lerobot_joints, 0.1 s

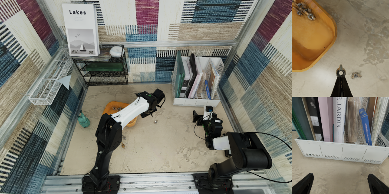R joints -3 87 15 61 -1 -2, 377 -316 110, 97 -2 -22, -1 -100 3, 89. L joints -41 119 107 -67 -22 -68, 378 58 124, 36 16 -92, 47 -88 3, 3. Camera -106 52 891, 62 0 -78, -2 -100 -1
{"right_j1.pos": -2.7, "right_j2.pos": 87.4, "right_j3.pos": 15.0, "right_j4.pos": 60.9, "right_j5.pos": -1.5, "right_j6.pos": -2.0, "right_grip.pos": 100, "left_j1.pos": -41.3, "left_j2.pos": 119.1, "left_j3.pos": 106.9, "left_j4.pos": -66.8, "left_j5.pos": -22.2, "left_j6.pos": -67.7, "left_grip.pos": 4}

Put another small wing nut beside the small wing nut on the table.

{"right_j1.pos": -2.7, "right_j2.pos": 87.4, "right_j3.pos": 15.0, "right_j4.pos": 60.9, "right_j5.pos": -1.5, "right_j6.pos": -2.0, "right_grip.pos": 100, "left_j1.pos": -50.0, "left_j2.pos": 129.5, "left_j3.pos": 120.9, "left_j4.pos": -81.5, "left_j5.pos": -24.5, "left_j6.pos": -88.9, "left_grip.pos": 0}
